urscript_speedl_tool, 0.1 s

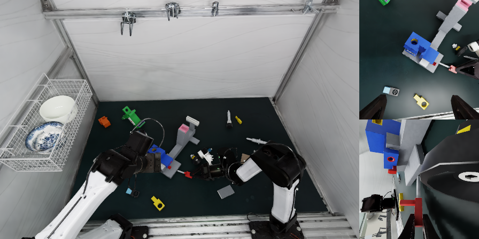R 60 850 372, -93 37 0, 36 91 21, 10. L -129 654 339, 11 85 51, 99 -11 -4, 89. Camera 875, 0 77 64, 100 1 0

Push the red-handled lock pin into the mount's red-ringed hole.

speedl(in_tool([-0.010, 0.018, 0.015, -0.01, -0.06, 0.09]), a=5) # right
rq_move(255) # right
speedl(in_tool([0.000, 0.000, 0.000, 0.00, 0.00, 0.00]), a=5) # left
rq_move(0) # left
